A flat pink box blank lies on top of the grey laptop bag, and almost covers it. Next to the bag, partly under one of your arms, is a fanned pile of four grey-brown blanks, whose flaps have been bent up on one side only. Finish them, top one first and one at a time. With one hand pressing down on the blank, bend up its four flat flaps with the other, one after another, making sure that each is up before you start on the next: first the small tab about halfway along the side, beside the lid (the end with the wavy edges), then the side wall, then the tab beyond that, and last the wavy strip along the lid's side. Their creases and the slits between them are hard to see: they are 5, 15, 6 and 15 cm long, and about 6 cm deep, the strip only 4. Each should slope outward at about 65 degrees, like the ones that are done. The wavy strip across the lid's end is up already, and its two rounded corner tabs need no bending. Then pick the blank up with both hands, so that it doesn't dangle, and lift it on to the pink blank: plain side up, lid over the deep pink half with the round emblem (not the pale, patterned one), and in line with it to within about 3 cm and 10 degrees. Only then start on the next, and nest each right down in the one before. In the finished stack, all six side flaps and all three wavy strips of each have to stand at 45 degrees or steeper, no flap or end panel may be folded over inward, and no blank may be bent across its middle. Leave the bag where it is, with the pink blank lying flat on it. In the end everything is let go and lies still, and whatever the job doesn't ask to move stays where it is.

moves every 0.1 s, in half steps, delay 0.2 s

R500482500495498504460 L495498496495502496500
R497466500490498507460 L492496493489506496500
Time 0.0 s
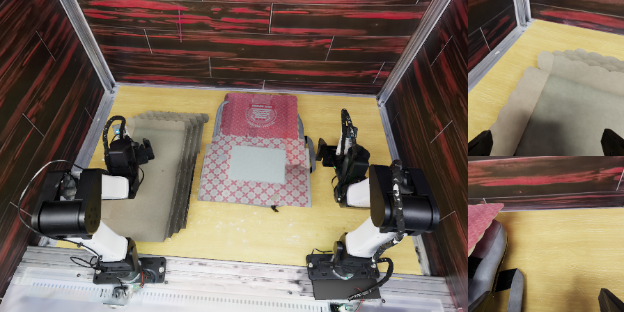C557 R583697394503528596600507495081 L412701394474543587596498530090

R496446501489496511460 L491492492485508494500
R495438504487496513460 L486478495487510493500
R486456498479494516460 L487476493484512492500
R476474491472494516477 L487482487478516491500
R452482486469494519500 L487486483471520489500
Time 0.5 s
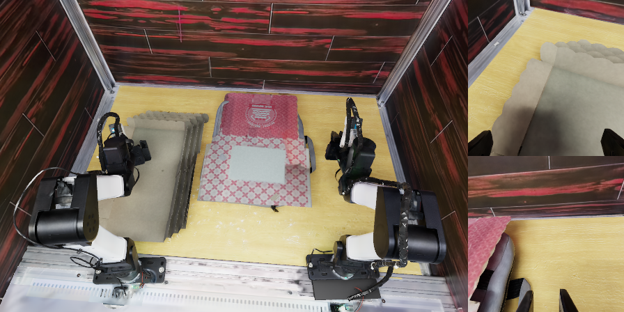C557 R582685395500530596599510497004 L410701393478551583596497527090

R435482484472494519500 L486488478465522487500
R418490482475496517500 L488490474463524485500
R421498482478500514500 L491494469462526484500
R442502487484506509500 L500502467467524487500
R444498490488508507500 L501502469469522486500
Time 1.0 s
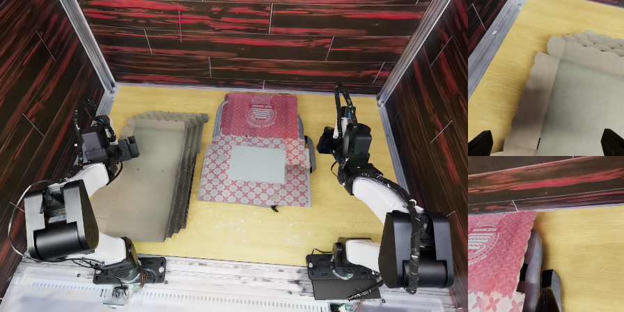C557 R566682393488544589598520503000 L403697390490567573598493519090

R441490492492510506500 L503506470469522486500
R434484495493510508500 L497504472468522484500
R432484497494510509500 L493508470466522486500
R433490498493512508500 L494510469465522484500
R429494496492512506500 L496512465465522484500
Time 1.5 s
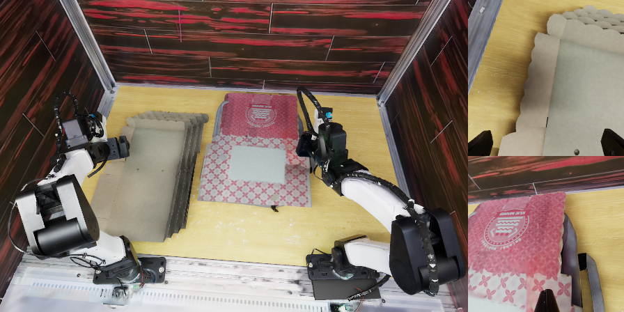C557 R550682390485549586597524504000 L400697387502579561599489511090

R457492500495512506500 L503510470475518487500
R458490502496512505500 L503510470475518487500
R450492500495512506500 L500508470472520486500
R428490497495508506500 L492506473469520483500
R447490500496508505500 L496504475477516487500
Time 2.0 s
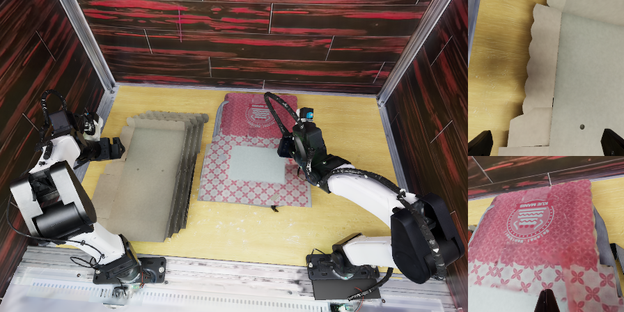C557 R538683388484553583596527502000 L397698384511587548599484505090

R453490501496510505500 L501506469475516484500
R447492500495510506500 L503506465472518483500
R428492497495508506500 L494504469469518483500
R446492499496506505500 L498504471476514485500
R452492499496508505500 L509502473483510488500
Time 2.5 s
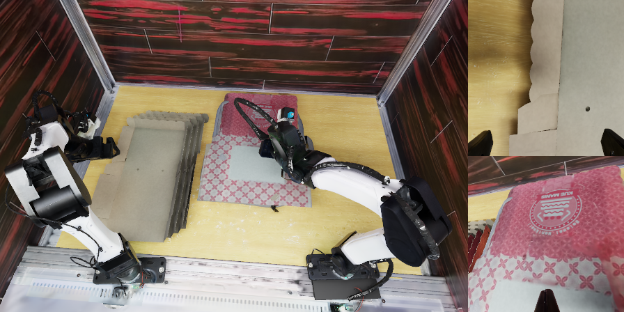C557 R523683387480556581595530502000 L393699382520592533598479500090

R446492499495510504500 L515500476490508490500
R426492499494508505500 L513496485494506492500
R443494498495506504500 L508496491495504494500
R450496498495508504500 L508496494498502494500
R448498497495510504500 L505498496
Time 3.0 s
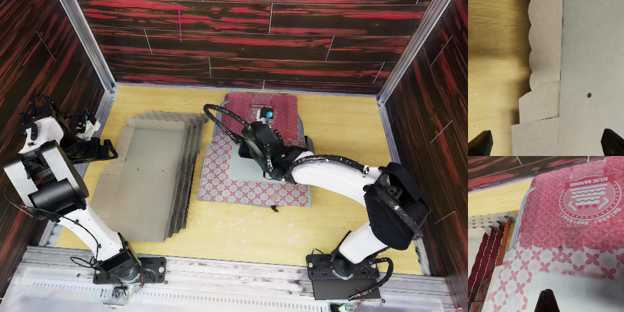C557 R508682385477558578594534503000 L394700379524594526597476497090

R428496497494508505500 L505500496
R444498495495506504500
R449498496495506504500
R445500497494508502500
R425498497495506504500
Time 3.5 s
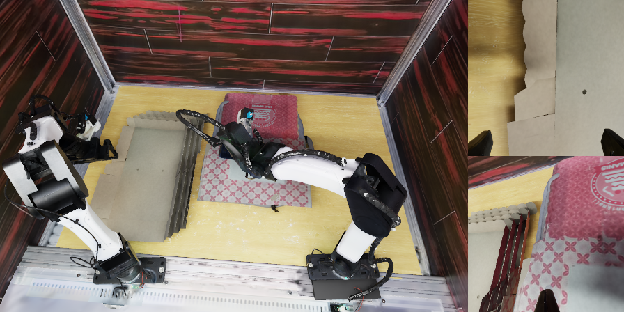C557 R496682384475561575593537501000 L394700378526593525596474497090

R444500495497506502500
R450502493494506502500
R446500496494508502500
R425498497494506502500
R444502493496504501500
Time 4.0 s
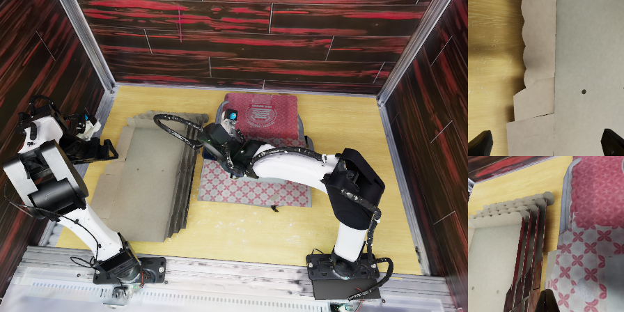C557 R482682383473563573591541499000 L394700378526593525596474497090

R448510492494504499500
R447510493492506499500
R428508495493506500500
R418516485491504502500
R424528480491504502500
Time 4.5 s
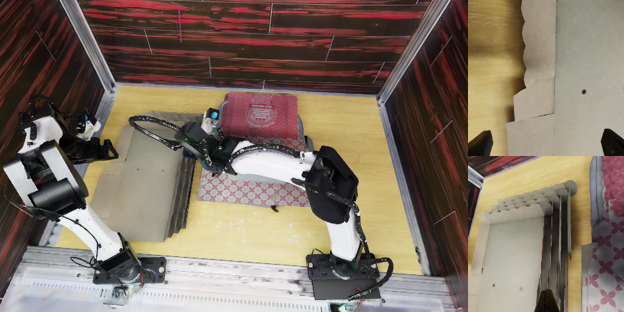C557 R467681381469564570589545498000 L394699378526593525596474497090

R437534483492504499500
R441546482492504499500
R441550479492504499500
R445552477493504500500
R461542482
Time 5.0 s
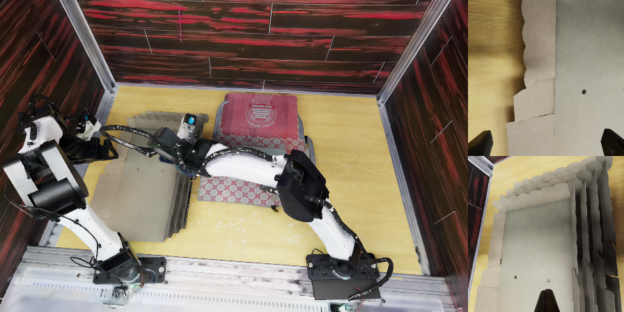C557 R450687377466567566588548497000 L394699378526593525596474497090

R471538485
R477532490497504500500
R476528491
R478530491
R480528490499502498500
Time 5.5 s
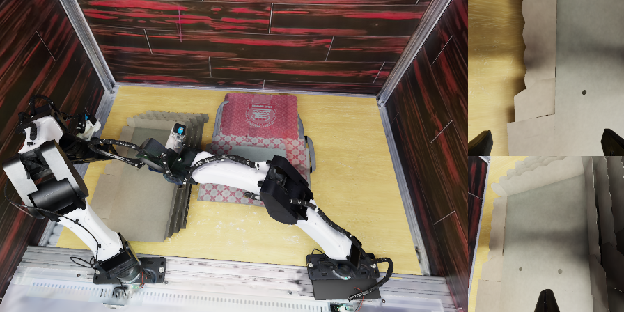C557 R444693374465568564587549495000 L394699378526593526596474497090

R484524492
R488522494
R486520495499502498500
R487522493
R487522493
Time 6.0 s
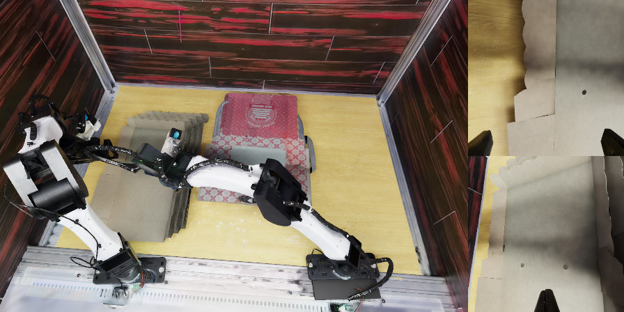C557 R441696373465569563587549495000 L394699378526593526596474497090

R492520493
R496518495
R499514498
R499514498
R499514498
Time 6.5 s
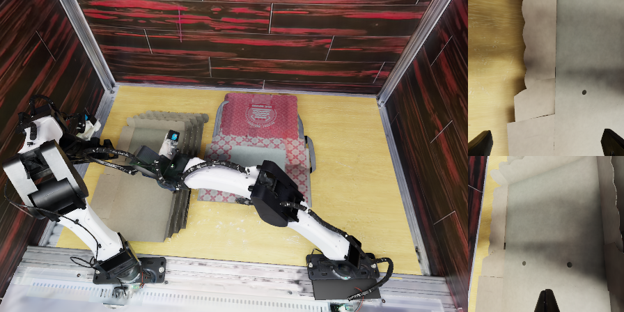C557 R439697372464569563587550495000 L394699378526593526596474497090

R500514497
R502512499
R502508499
hold
R502496503
R502496503
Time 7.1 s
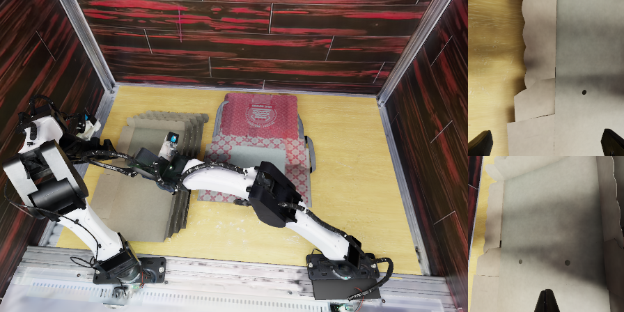C557 R439699372465570563587548494000 L394699378526593526596474497090

R502496503
hold
hold
hold
R484512502502502503500 L502530496494502502500
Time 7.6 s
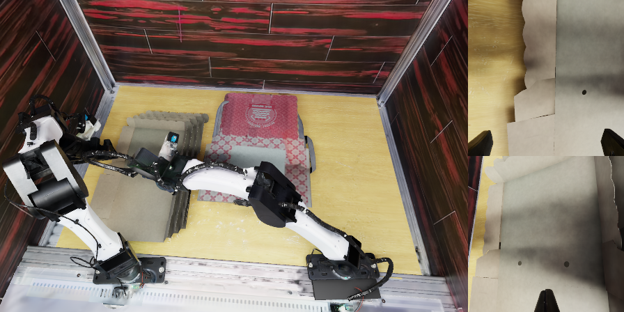C557 R439699372466570563588548494000 L394699378526593526596474497090

R466526506504506505500 L505560494490504503500
R453540508506508505500 L509588488484506505500
R465538504504506502500 L509576486484506502500
R480552503 L513560490490506503500
R488552507 L512540496496504505500
R486550511 L515538493
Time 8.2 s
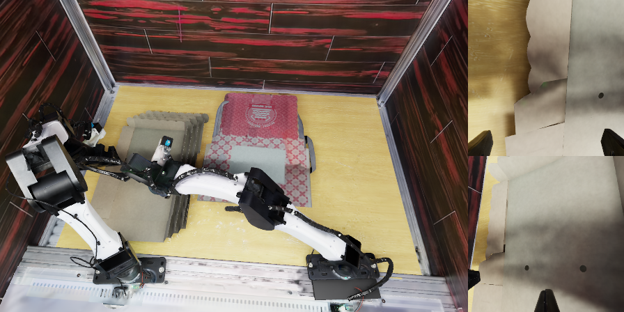C557 R432705373466567566586550493000 L394710378526595519596474498090

R487544510 L515534493
R490540507 L512530493
R490528507 L511528494
R490522507 L513530490
R493522508 L514528489
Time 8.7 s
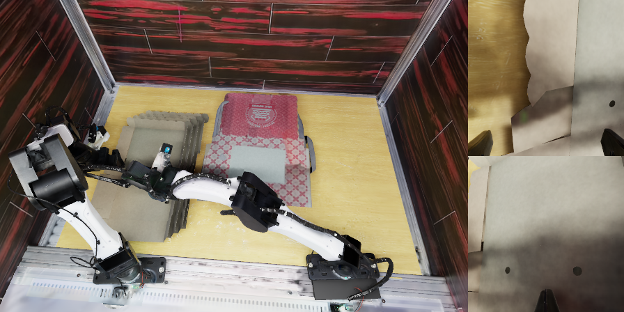C557 R431714373468568566587548492000 L395714378524595520597476496090

R496526505 L514522489
R500530503 L513518490
R504536502 L510514490
R507540500 L511514489494502499500
R507536500 L513514487493502498500
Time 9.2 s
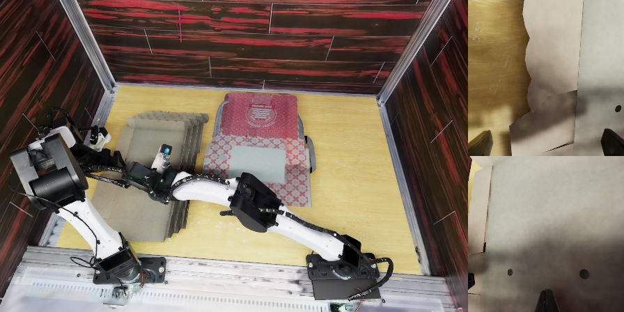C557 R430716374466566567586551493000 L395716378524595521597476496090

R506528501 L513514487494502499500
R503518500 L511512489
R503518500 L508508491
R504518499
R504520499
